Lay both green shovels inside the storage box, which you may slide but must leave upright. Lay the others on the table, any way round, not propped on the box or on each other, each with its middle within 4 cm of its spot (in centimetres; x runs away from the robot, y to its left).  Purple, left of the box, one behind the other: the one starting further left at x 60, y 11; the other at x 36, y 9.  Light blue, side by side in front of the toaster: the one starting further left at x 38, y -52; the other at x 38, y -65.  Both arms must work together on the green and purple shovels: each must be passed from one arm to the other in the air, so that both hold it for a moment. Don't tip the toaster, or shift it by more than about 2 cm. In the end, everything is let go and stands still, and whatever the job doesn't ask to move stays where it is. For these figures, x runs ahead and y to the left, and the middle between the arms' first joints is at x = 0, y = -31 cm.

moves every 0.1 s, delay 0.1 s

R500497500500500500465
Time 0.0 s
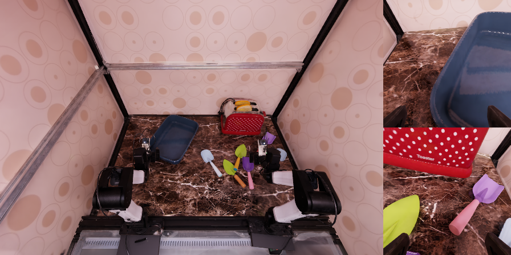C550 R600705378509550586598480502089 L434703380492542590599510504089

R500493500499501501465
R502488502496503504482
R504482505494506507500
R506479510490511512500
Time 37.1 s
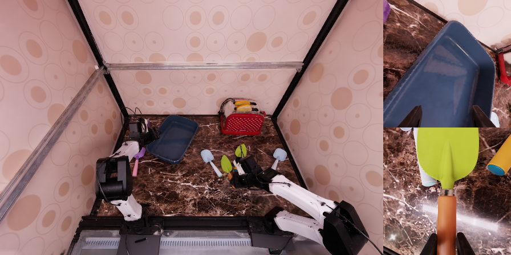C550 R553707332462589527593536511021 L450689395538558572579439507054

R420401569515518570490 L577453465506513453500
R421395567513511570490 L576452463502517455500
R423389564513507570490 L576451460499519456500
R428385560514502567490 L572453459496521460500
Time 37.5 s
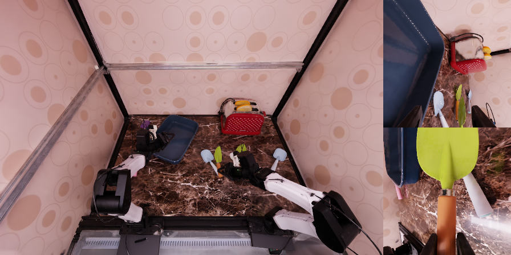C550 R536699343433566534566574487021 L475680382567533567545411499054

R431382556514498565490 L568455459494522464500
R439383550515495558490 L555460466494520471500
R445381545518494553490 L543465472495517477500
R458385536523494544490 L526475482497512484500
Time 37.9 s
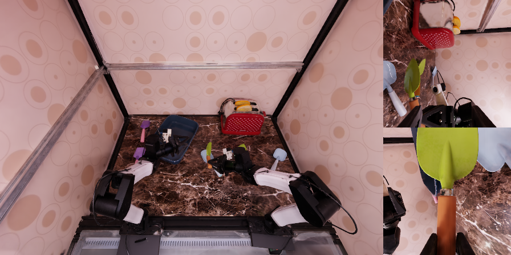C550 R522694353416543533535590473021 L496670370587512548513401502054

R472394525526496534490 L515485490498507490500
R484405516526497526490 L507494496499504494500
R488415514526498521490 L504500499500502497500
R489421514525499519490 L503503500
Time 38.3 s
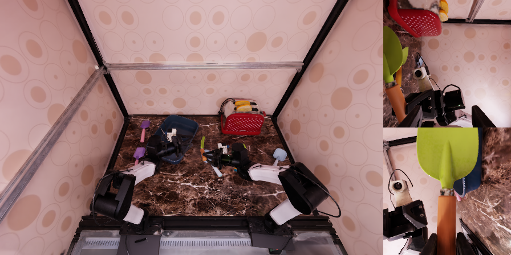C550 R516686358409527532518594472021 L501664366591503542502400503054

R490424514526499517490 L502504501
R492429512525500516490 L502504501
R495442508522500513490 L502505501
R498455504518500511490 L502504501
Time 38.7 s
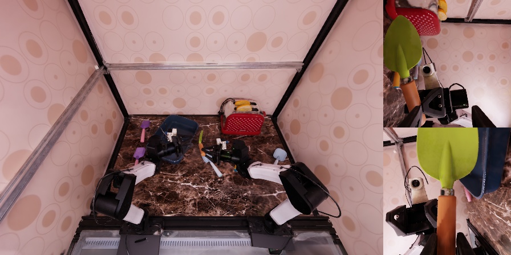C550 R514677360407517533511597479021 L501664366591502541501400503054

R498464502515500509490 L501502500
R499471502512500507490
R499478502510500505490
R499483501508500504490
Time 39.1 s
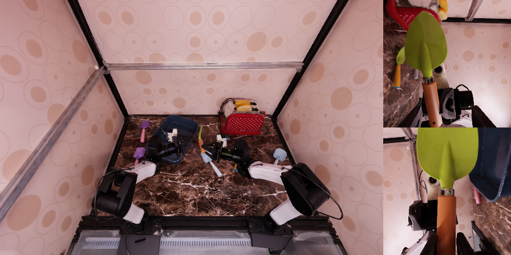C550 R513670361407509534505599488021 L502665366591502541501400503054

R500489501505500503490
R500495500503500502490
hold
hold
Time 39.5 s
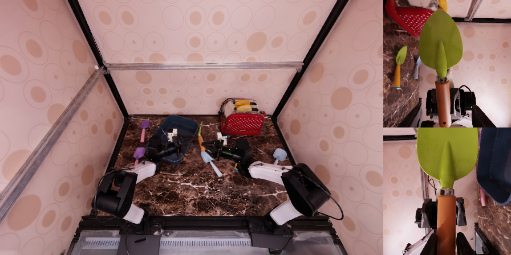C550 R513666361406504535502600494021 L502665366591502541501400503054

R500504500
R500504500
R500505500
R500505500
R500505500
R500505500
R500505500
R500504500 L505501502
R500504500 L510502504
R500504500 L521503510499501500500
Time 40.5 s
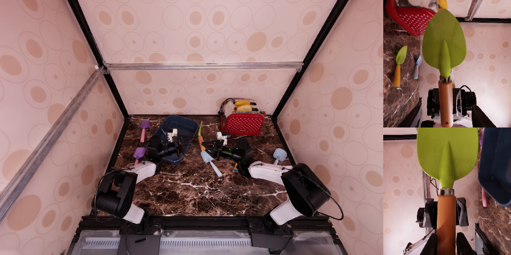C550 R513665361406503535501600495021 L502665366592502540501400503054

R500504500 L530501516500501499500
R500504500 L531494521
R500504500 L528490521503499498500
R500503500 L518487518503497498500
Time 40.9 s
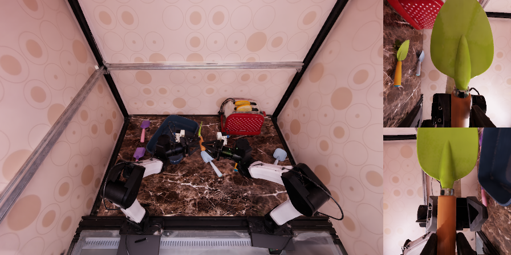C550 R513666361406503535501600494021 L512670368593505535503400507054

R500503500 L512487515503497498500
R500503500 L505489511502496498460
R500502500 L503490509502497498460
L501492508502497498464
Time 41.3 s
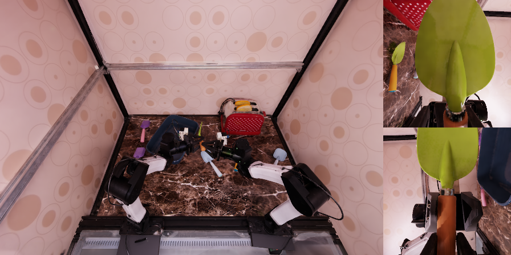C550 R513667361406504535502600493021 L516668370593504535502400505029

R500497500 L501495508501497499480
R500497500 L501495508501497499481
R500497500 L501495508501497499481
R500497500 L501495507501497499490
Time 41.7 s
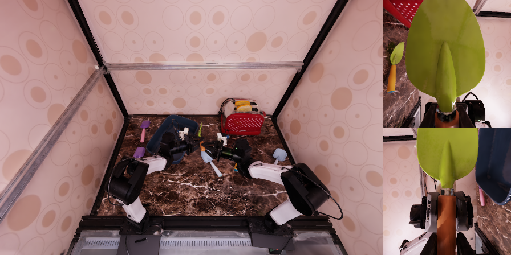C550 R513667361406505535502600492021 L516668370593503535501400505021

R500497499 L500495507502497499490
R499497499 L500495506502497499490
R499497498 L499495505501497499490
R499497498501500500534 L499496505501497500490
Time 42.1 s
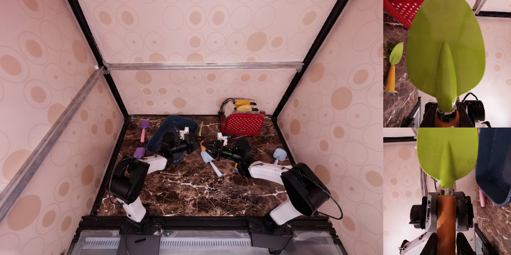C550 R514667362407505536502600493021 L516667371593503535501400505021

R499498497501499500534 L499497504
R499499497500499500527 L499497503
L500499496
R505502501 L499500492500504500490
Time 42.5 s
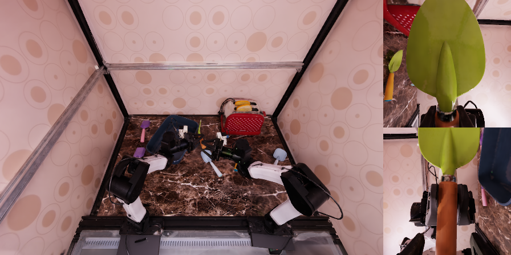C550 R513666361406503534501600495053 L516666374591502541501400504021

R508503500 L496500491500504500490
R518504496498502498500 L486501489500503501490
R527505493497503497500 L478502484501503502490
R537511493495508493500 L469506485502500506490
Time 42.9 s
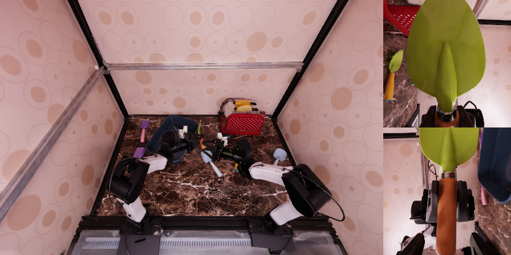C550 R515666360406503534501600494053 L514667374591503542501400505021

R541518494493511489500 L466506487504498510490
R543532497489516480500 L471510495505496518490
R544545503486520472500 L475518501505494524490
R547558506482523463500 L476528507504494532490
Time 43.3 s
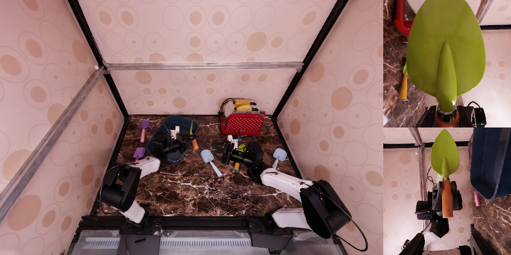C550 R526666357411511543508599492053 L505668373587510547511401501021

R551568507479524457500 L474530513505493537490
R555568507479521451500 L471530515505496541490
R559565505480519447500 L469531513504498544490
R562563501479514443500 L468533512501503547490
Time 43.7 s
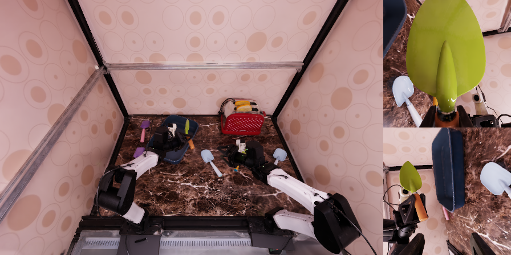C550 R538679360431547555539588474053 L498675380576535555544410497021

R564566497477510441500 L467538511498506549490
R566566493475505439500 L466546509493511550490
R566561489475500439500 L464550505490514551490
R560549487477496445500 L463549502486519550490
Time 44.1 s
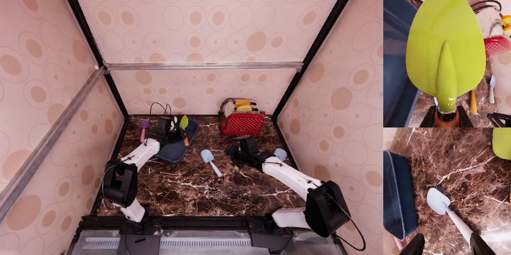C550 R552695363470582549572553455053 L491680388556562555578438491021

R555538487479494452500 L462545500484523550490
R544525487484495463500 L463540498482526546490
R535515489487496472500 L464537494481527542490
R525508490491497481500 L468532487480524534490
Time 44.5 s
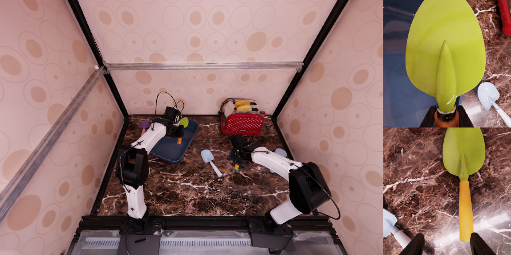C550 R564707362504594533588513454053 L483690396530586541595478477021

R518503492493498486500 L472527483481521527490
R514502493495499490500 L478519480484514518490
R512502493495500492500 L484513480487509511490
R511503493495500493500 L488509482490505506490
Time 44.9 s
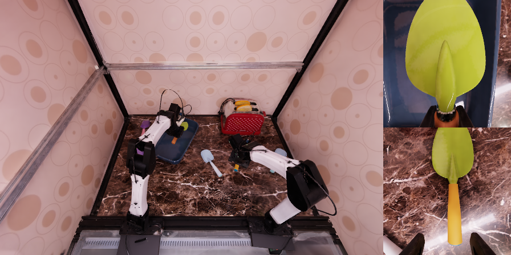C550 R566708361510595531589505456053 L477696397512596527592499460021

R510503493495501493500 L492507486492502502490
R509502494496501494500 L494506488493501501490
R507501496497501496500 L495506489493500500490
R504500497498500497500 L495506490494500500490
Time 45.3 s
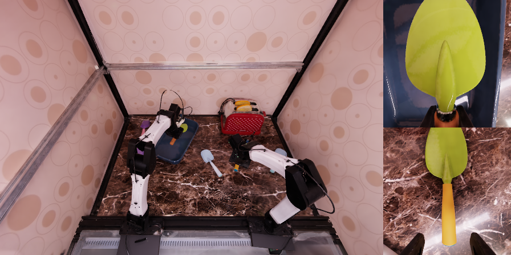C550 R568708360515595528590499455053 L476696395510597524590501457021

R502500499 L496506491495499499490
L498504494496500499490
L501504495
L502503496
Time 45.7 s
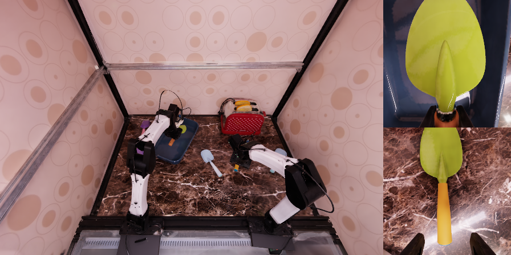C550 R569708360517595526589496455053 L474697394508598520591501458021

L503501498
L503500499
hold
hold
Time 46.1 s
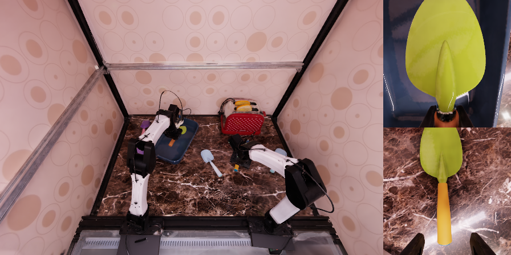C550 R569708360517595526589496455053 L474697393509598519591500457021

hold
hold
R498506501501500501500 L500506500
R498511501 L500511500501499500490
R497523501502500502500 L501527500
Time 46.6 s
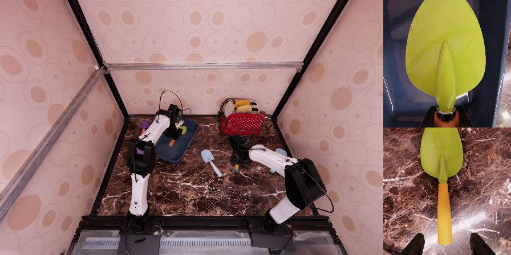C550 R569708360517595527589497456053 L474698393510598518590499457021

R498535498 L501538501503498499490
R498538497 L502543504505497499490
R497535499501500502500 L503542507507496498490
R496523502503501503500 L504529513508497497490
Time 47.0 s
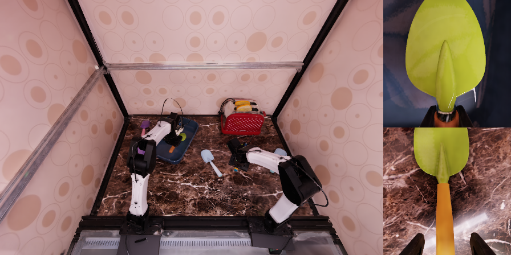C550 R569717360517595527590496456053 L473712389508599514591498458021

R497515501503501503500 L504521515508497498490
R497509500502501503460 L504513514507498498490
R498507498500500502460 L503510509505498499490
R500507495499500501465 L501506506503498499529
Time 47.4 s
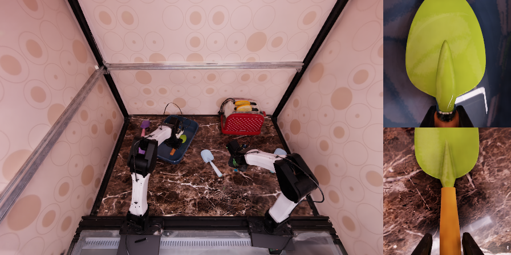C550 R568721361516594530590499456029 L474719391510598520591499459021

R500507494498500501478 L501504504502498500529
R500507494498501501478 L501504503501498500523
R501507494498501501478 L500504501
R501507493 L499504500
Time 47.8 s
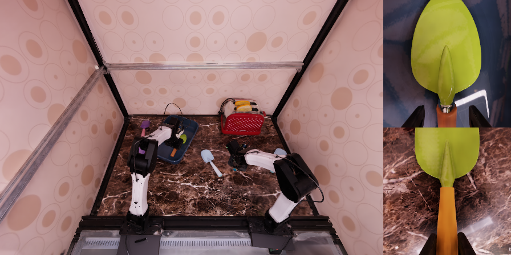C550 R568721362515594531590500456023 L474720392511597522591499460048

R501506493 L499504500
R501506492497500501490 L500504500
R501505492497500500490 L499503499
R501504492497500500490 L498503499
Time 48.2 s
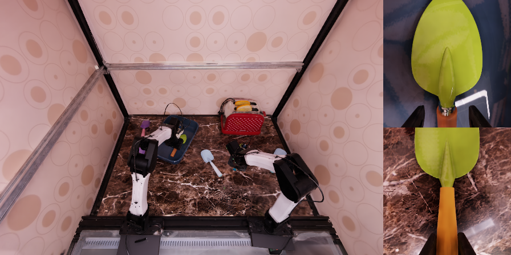C550 R568721363515593533590501456023 L474720393511597522592499461048

R501504492496500500490 L499501499
R501504492496500500490
R501503492496500500490
R501503493496500500490
R501503493496500500490
R501503493496500500490
R501503493497500500490
R501503493497500500490
R501503493497500500490
R501503494497500500490
R501503494
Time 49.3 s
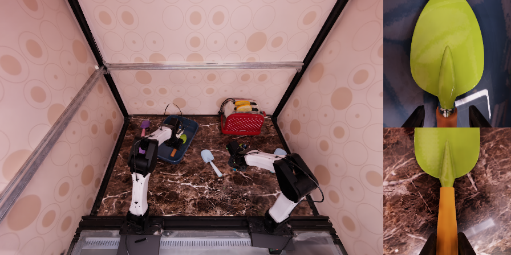C550 R568722362515593532589501455023 L474721392510597522592499461048

R501503495
R501503495
R501503495
R500502495
R500502496
R501502496
R501502496
R500502496
R500502496
R500502496
R500502496
R500502496
R500502497
R500502497
R500502497
R500502497
R500502497
R500502497
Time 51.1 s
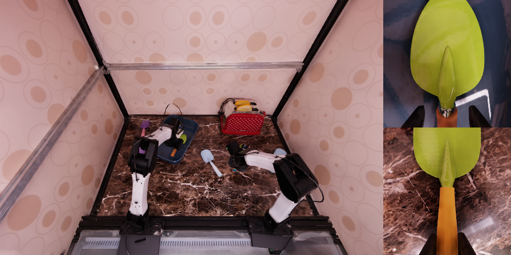C550 R568722362515594531589500455023 L474721392510597522592499461048

R500502497
R500496497 L499494499
R500490497 L499487499
R497474498500500503490 L499468498
R494459502503501505490 L499448499
R482445509510503514490 L501430499505498496500
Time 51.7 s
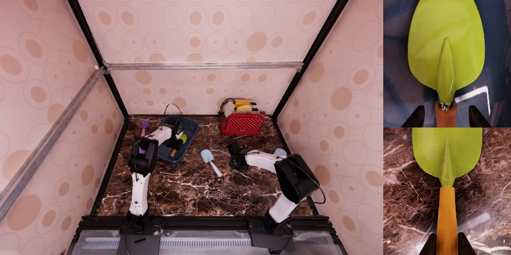C550 R569721357515596524589498455023 L474720391509598518592499461048

R472433521519505522490 L502419496507495493500
R456425534529508534490 L507424490510489485507
R444422541536510543490 L512434488512484478507
R436422542537508551490 L519449484512479468500
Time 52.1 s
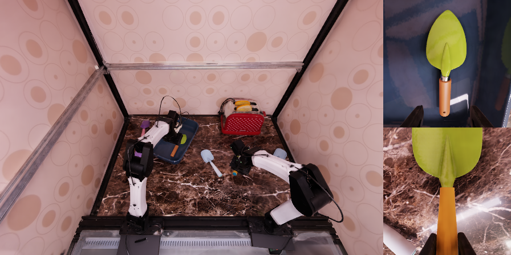C550 R562710351495598522585515450023 L474702390513596525594496466052

R431421541536506556490 L524459484513476461500
R427414544536502559490 L530460489513476454500
R424405547537499561490 L533454495515477449500
R423396546537494561490 L535446500515481447500
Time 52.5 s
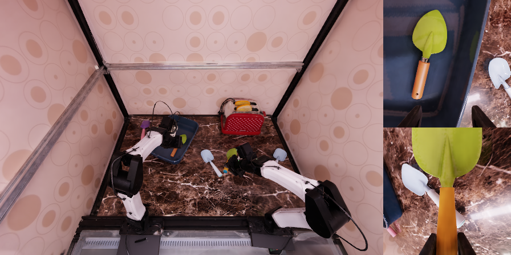C550 R546702350455583533564556447023 L480696379534587535594469487054

R423388543537490561490 L534442500514484445500
R428385540537487556490 L534439499511489445500
R433388535536485553490 L533439496509493446500
R444395529535486545490 L532437494507499448500
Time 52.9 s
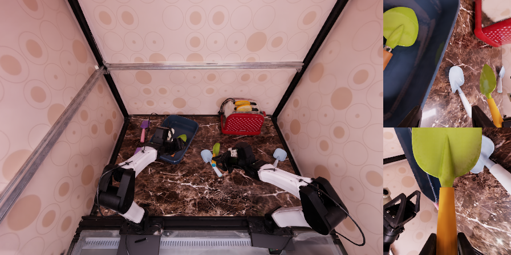C550 R527691354421551535534583455023 L488691374560564548572430502054

R454399525534488540490 L531435491506503449500
R469405522533493531490 L530433488505508452500
R481409522533499524490 L528433484505512455500
R489415522532502520490 L525437484505514462500
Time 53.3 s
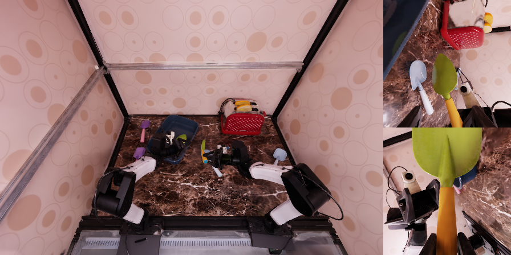C550 R516685355407529525517590459023 L497682371580534549535407508054

R493423522530504516490 L522446483505515469500
R494430522529505514490 L517458485504513477500
R495433522528506513490 L512466486505511483500
R497437520527506513490 L506473489506508489500
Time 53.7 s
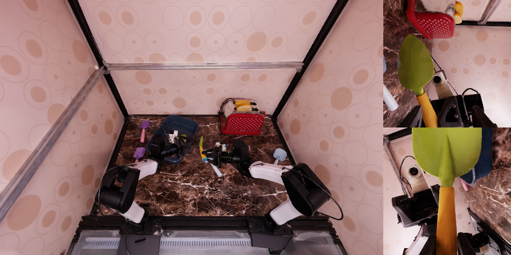C550 R514679357405522524512593464023 L503672369590510541508401508054

R499448515523506511490 L503478491506506493500
R500459509519504509490 L502482493506505496500
R500467506516503507490 L501486494505504497500
R499475504512501506490 L501487495505503498500
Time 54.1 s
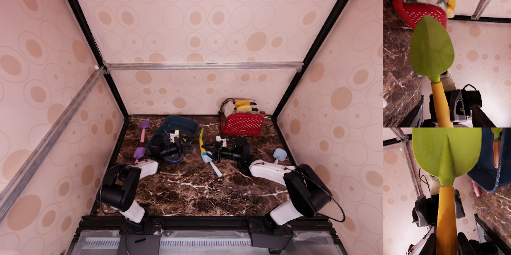C550 R513670360406513530506597476023 L504669368592505538502400507054

R499482502509500504490 L501487496506502498500
R499487501506500503490 L500488497505502498500
R500492500504500502490 L500490497504501498500
R500496500 L500493498503501499500
